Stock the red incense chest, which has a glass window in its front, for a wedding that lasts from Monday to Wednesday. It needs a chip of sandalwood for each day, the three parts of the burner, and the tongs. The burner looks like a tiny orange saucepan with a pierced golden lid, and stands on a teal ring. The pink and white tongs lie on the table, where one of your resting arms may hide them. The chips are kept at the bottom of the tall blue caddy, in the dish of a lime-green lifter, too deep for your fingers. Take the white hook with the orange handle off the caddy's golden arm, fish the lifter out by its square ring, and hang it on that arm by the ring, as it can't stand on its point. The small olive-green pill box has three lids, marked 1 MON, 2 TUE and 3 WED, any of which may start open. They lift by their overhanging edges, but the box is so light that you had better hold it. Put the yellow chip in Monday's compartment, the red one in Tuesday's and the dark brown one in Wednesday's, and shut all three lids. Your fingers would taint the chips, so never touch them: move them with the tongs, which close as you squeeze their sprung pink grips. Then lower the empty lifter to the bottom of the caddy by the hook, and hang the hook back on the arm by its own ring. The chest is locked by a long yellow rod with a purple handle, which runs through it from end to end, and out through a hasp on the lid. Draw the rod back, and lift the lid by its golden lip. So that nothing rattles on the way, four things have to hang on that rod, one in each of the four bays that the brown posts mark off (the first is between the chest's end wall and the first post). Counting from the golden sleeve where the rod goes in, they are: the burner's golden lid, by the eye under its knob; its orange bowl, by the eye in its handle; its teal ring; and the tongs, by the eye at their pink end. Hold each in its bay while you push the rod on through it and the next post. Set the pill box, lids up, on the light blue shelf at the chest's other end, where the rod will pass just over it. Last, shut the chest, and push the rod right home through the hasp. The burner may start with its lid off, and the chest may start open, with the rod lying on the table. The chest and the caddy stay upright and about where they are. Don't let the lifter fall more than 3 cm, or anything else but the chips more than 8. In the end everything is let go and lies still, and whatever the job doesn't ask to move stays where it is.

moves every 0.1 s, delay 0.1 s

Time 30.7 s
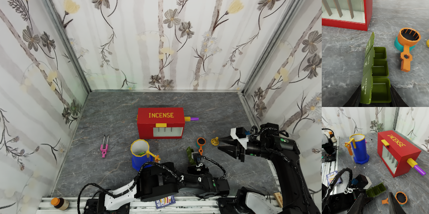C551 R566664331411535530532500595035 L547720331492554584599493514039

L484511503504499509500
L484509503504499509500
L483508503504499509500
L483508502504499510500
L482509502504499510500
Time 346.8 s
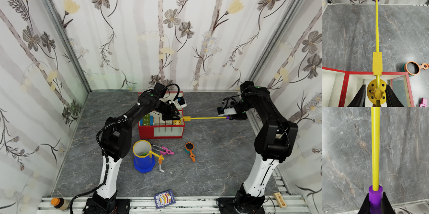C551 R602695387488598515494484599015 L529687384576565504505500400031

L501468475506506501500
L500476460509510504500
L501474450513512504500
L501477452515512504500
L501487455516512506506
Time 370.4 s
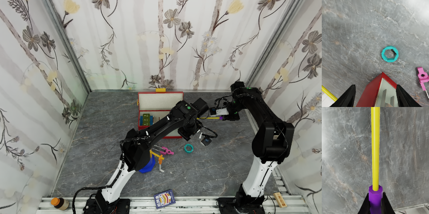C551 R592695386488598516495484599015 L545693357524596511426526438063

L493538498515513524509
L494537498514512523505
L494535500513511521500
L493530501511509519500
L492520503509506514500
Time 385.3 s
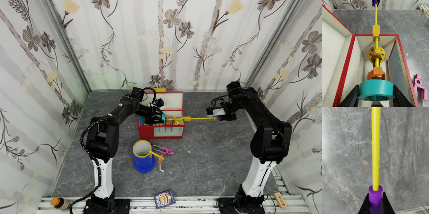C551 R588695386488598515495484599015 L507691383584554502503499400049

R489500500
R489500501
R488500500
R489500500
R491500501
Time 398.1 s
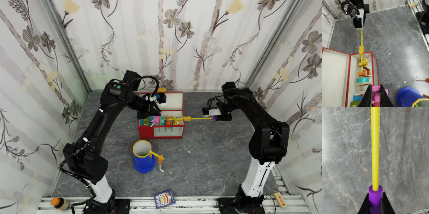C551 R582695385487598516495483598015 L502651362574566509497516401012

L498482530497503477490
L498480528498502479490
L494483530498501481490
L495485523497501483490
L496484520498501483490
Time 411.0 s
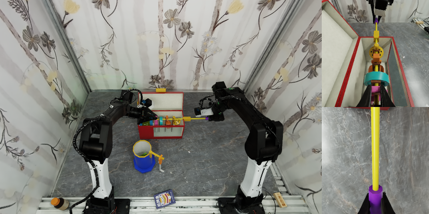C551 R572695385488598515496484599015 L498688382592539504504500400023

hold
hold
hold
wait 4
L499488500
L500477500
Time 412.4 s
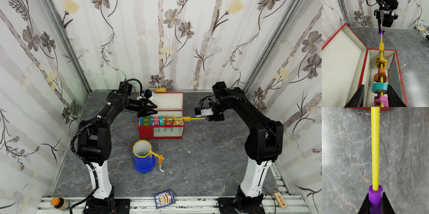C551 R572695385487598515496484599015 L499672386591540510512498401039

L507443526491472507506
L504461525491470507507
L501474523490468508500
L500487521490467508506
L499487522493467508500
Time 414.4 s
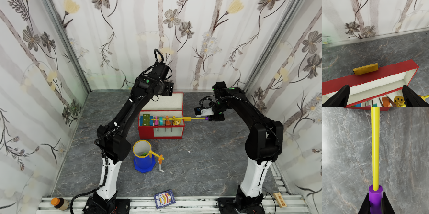C551 R572695385487598515496484599015 L506656406520571567598492480082

L490509509500481506500
L489510508500481506500
L490507508501483505500
L489508504501487506500
L489506503501490506500
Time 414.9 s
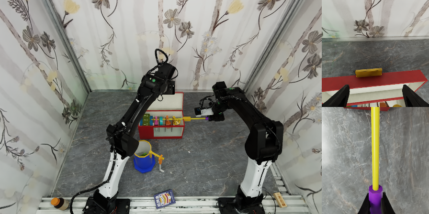C551 R572695385487598515496484599015 L505659409508573568600493496082

L490502504502493505500
L493500505503494504500
L494501505502495504500
L495502505502496504500
L496502504502497503500
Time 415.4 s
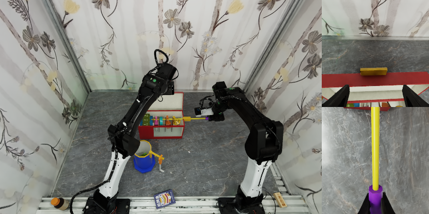C551 R572695385487598515496484599015 L504659409503573568600496501082

L496502501501498502500
L498499500
L500489500503500499500
L501485501504500498500
L501486500503500498500
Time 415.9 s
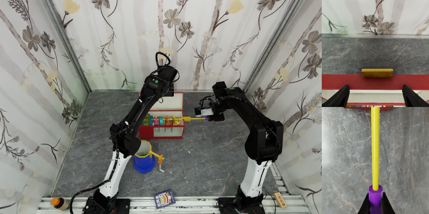C551 R572695385487598515496484599015 L503663409498574567600500503082

L501489500503501498500
L500496499
L499505498
hold
hold
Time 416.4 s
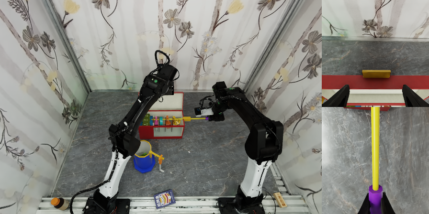C551 R572695385487598515496484599015 L503661410499572569600499503082

L500496500
L500496499
L500497499
hold
hold
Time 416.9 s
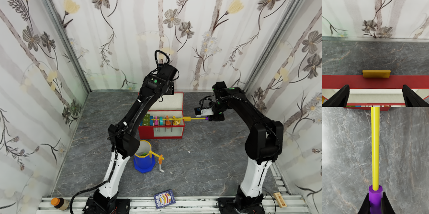C551 R572695385487598515496484599015 L503659409499572570600498503082

L501503500
L501503500
L501507505502500501500
L501510510506500502500
L501511514508500502500
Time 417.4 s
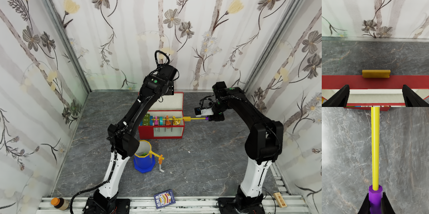C551 R572695385487598515496484599015 L503661409499572569600499503082

L501504518511499501500
L502496519512499500500
L500494517510498500500
L498496514507498500500
L497496512506498500500
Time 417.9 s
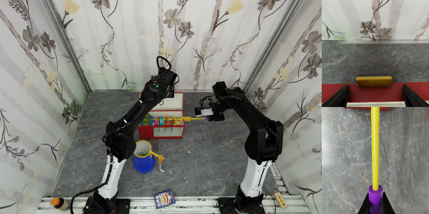C551 R572695385487598515496484599015 L504666413500567574600499501082

L496502511503498501500
L496505510502498502500
L496504509502498502500
L495505509502498502500
L495506508501497502500
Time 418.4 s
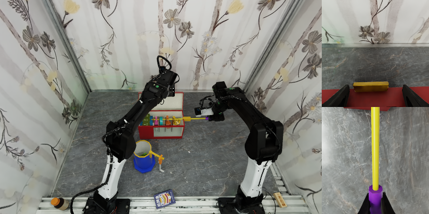C551 R572695385487598515496484599015 L505665415501565576600498500082

L495507507500497502500
L494508507500497502500
L494508507500497502500
L495508506500497502500
L496508506
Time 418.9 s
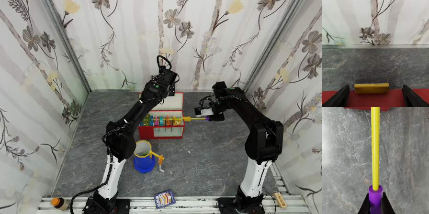C551 R572695385487598515496484599015 L504664415500564577600499501082

L499507505
L500505503
hold
L500497500
L500496500
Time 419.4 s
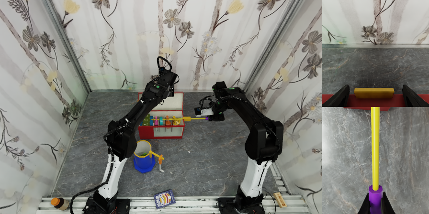C551 R572695385487598515496484599015 L504667417497565576600501503082

L500496500
L500496499
L500498499
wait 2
L499500500500500500486
L497502500500500500486
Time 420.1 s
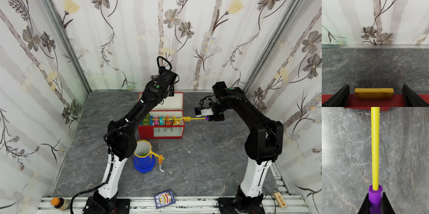C551 R572695385487598515496484599015 L504667417498564576600501503079

L497502500500500500476
L498503500500500500483
L499503498499500500491
L500503498
L500503498
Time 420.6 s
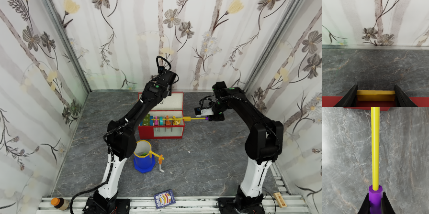C551 R572695385487598515496484599015 L503667417497564577600501504056

L500503498
L500503498499501500506
L500503498
L500503498
L500503498
L501503498
L500503498
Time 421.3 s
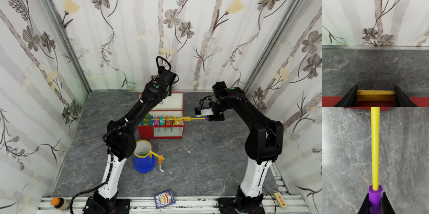C551 R572695385487598515496484599015 L503667417497563577600500503056

L500503498
L500503498
L500503498
L501503498
L500503498
L500499493
L500495487
L500492482497500500500
L500489477496500500500
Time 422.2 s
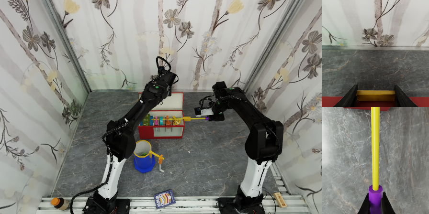C551 R572695385487598515496484599015 L503666417498563578600500503056

L500487468495500501500
L498484460495499501500
L499484452494499501500
L499488448494498501500
L499495448494497501500
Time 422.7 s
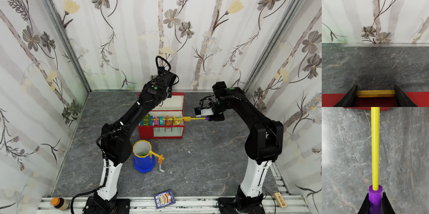C551 R572695385487598515496484599015 L503661408500564577600499501056

L499500449494497501500
L499506450494496501500
L499511452494496501500
L499516453494495500500
L500520455494495500500
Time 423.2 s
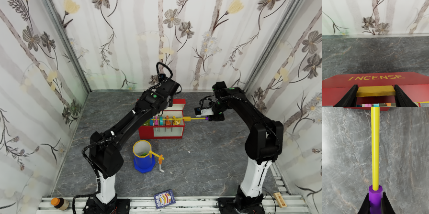C551 R572695385487598515496484599015 L504660391500567574600500499056

L500525458495495500500
L500529462495495499500
L500533466495495499500
L501534470495495498500
L502535476496495497500
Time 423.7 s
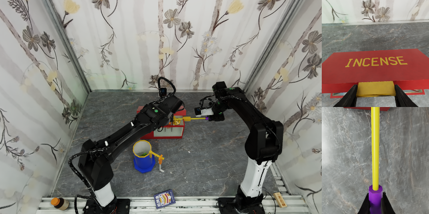C551 R572695385487598515496484599015 L504668375499571571600503499056

L502532481497495497500
L502527487498496497500
L502522492498496497500
L502517495499496497500
L502514497499496497500
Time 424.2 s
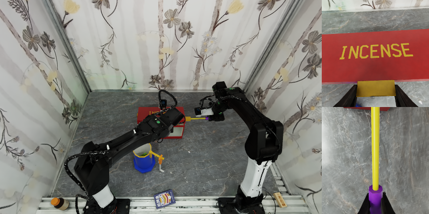C551 R572695385487598515496484599015 L504679368498573568600503500056

L502511498500496497500
L502510498500496497500
L502510499500496497500
L502510499500497497500
L502510499500497497500
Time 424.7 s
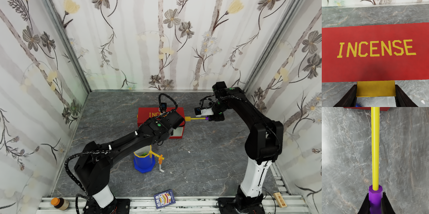C551 R572695385487598515496484599015 L504683366497574567600503500056

L502509499500497497500
L502506499500497497500
L502505500500497497500
L502505500499497497500
L502505500499497498500
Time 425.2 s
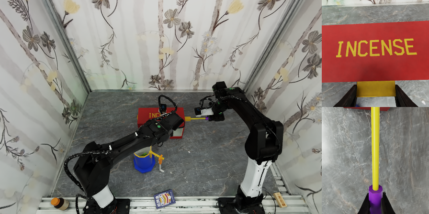C551 R572695385487598515496484599015 L504684366498574568600503500056

L502505500499497498500
L502505500499497498500
L502505500499497498500
L502504500499497498500
L502504500499498498500
L501504500
L501504500
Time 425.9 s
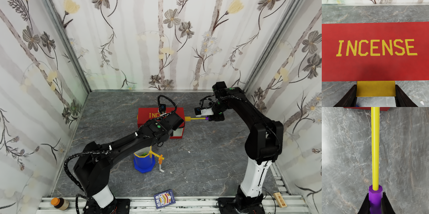C551 R572695385487598515496484599015 L504684366498574567600501502056

L501504500
L501503500
L501503500
L501503500
L501503500
L501503500
L501503500
R493500500 L501503500
R486500499 L501503500
R481500499 L501503500
R475500499 L501503500
R472500499 L501503500
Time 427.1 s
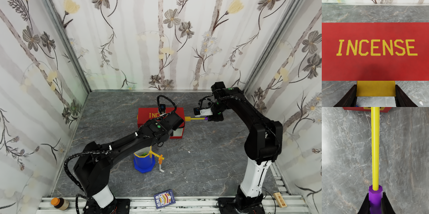C551 R571695384487598515496484599015 L504684366498574567600500503056

R470500500 L501503500
R469500501 L501503500
R464500501 L501503500
R465500501499500504490 L501503500
R468500500499500504490 L501503500
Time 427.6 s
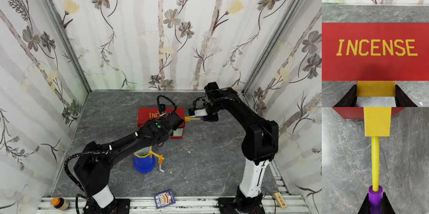C551 R564695384491598517496483598015 L504685366498574567600500503056

R472500500499500505490 L501503500
R473500500499500505490 L501503500
R472500500499499505490 L501503500
R470500500498499505490 L501503500
R473500500498499505490 L501503500
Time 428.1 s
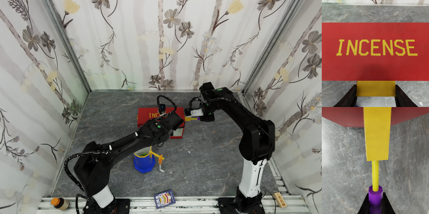C551 R560695384492598517497483598015 L504685366498574567600500503056

R474500499498499505490 L501503500
R475500499499499506490 L501503500
R476500499499499506490 L501503500
R474500499498499506490 L501503500
R471500499498499506490 L501503500
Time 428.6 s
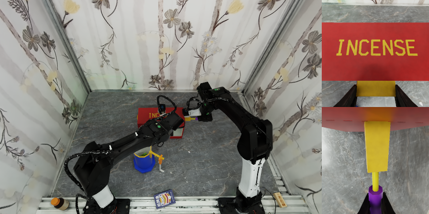C551 R558695384492598517496483598015 L504685366498574567600500504056

R472500499498499506490 L501503500
R475500499499499506490 L501503500
R479500499499500506490 L501503500
R481500499498499506490 L501503500
R481500499498499506490 L501503500
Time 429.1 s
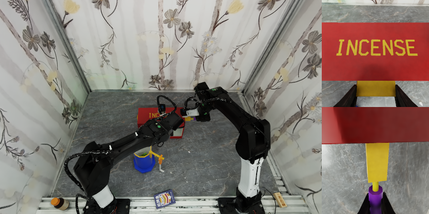C551 R555695384492598517496483598015 L504685366498574567600500504056

R481500499498499506490 L501503500
R482500499499499506490 L501503500
R487499499499500505490 L501503500
R492499499499500505490 L501503500
R493499500499500504490 L501503500
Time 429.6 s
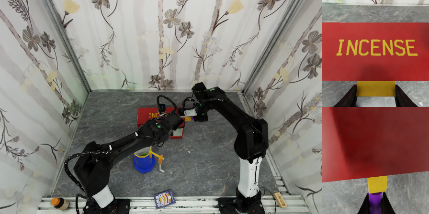C551 R552695384491598516496483599015 L504685366498574567600500504056

R494499500499499504490 L501503500
R494498500499500504490 L501503500
R495499500500500504490 L501503500
R495499500500500503490 L501503500
R496499500500500503490 L501503500
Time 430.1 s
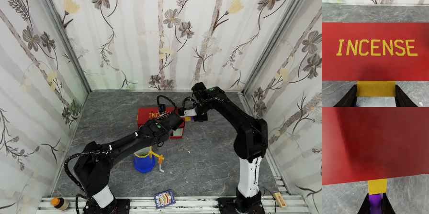C551 R552695384490598515496484599015 L504685366498574567600500504056

R497499500 L501503500
R498499500 L501503500
L501503500
L501503500
R499499500500500501527 L501503500500500501514
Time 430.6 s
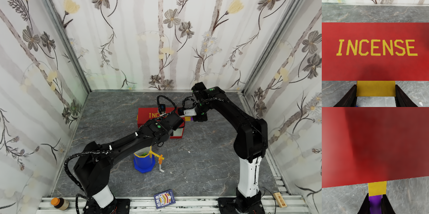C551 R551695384489598515497484599015 L504685366498574567600500504056

R499499500500500501527 L500503500500500501511
R502500501501500499519 L499500500501502502521
R514501504503502492500 L498488502504503502514
R521491504503502490500 L499472497505503502508
R523479501503502489500 L498463490505503502500
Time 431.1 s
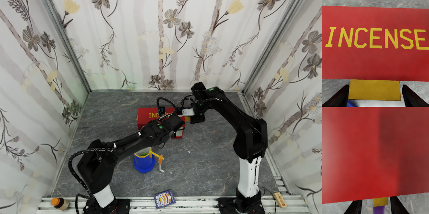C551 R546694382478597512496487599041 L505690365497577564600499506081

R523469499503502490500 L497454485505502501500
R524464497503502490500 L498448481505501501500
R526465494501502489500 L496448480505500501500
R526465491501502489500 L493452479504499502500
R525478493500502489500 L490466485503498503500
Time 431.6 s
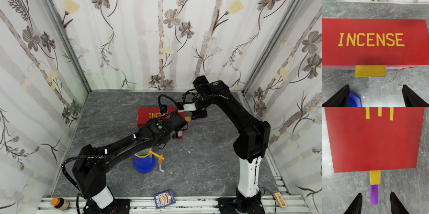C551 R546681382477596515496484599041 L507678359501576565600497502081

R525494494499502488500 L489476491503498504500
R524504496498502488500 L489484497503498504500
R522504500500502489500 L491485499503498503500
R521504502501502489500 L494484500504499502500
R521503504502502490500 L495483501505499501500
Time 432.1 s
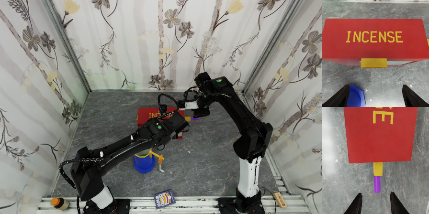C551 R547677380478597513496486599041 L506675356498577564600499503081

R519503504502502490500 L496485501504499501500
R515502504502501492500 L497489500503500500500
R510502503501501494500 L498493500
R506501502501500496500 L499498500
R502500502
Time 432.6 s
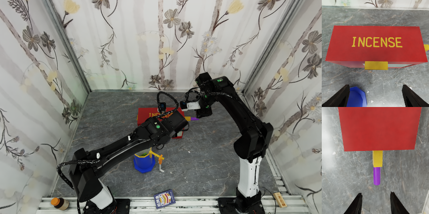C551 R551678380486598514496485599041 L504670356497574567600499505081

L501503500
L501503500
R498502500 L501503500
R498503500 L501503500
R499503500 L501503500
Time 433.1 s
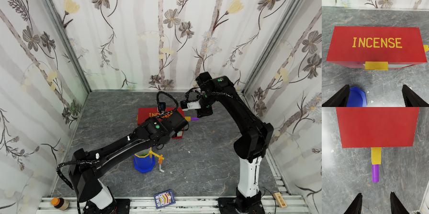C551 R552677381487598516496484599041 L504670356497574567600499505081

R499503500 L501502500
R499503500 L501502500
R499503500 L501502500
R499503500 L501503500
R499503500 L501502500
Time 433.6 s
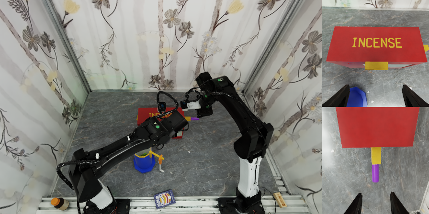C551 R552677381488598516496484599041 L504670356497574567600500504081

R499502500 L500502500
L501502500
L500502500
L501502500
L500502500
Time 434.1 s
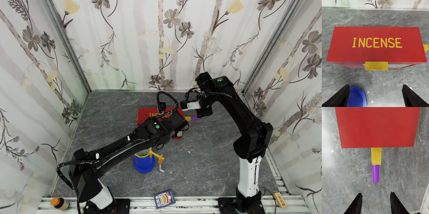C551 R552677381488598515496484599041 L504670356498574567600499504081

L500502500
L500502500
L500502500
L500502500
done
